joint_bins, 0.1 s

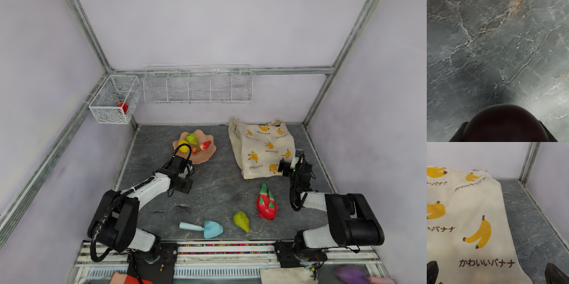R joints 0 83 20 45 15 -1, 376 -350 118, 91 -27 -31, -25 -96 11, 96. L joints -21 83 44 -30 0 0, 284 195 50, 32 -13 -94, -36 -93 1, 52. Camera -121 49 882, 64 0 -77, -1 -100 -1

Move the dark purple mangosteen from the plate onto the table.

128 128 128 128 128 128 253 128 131 128 129 128 128 129
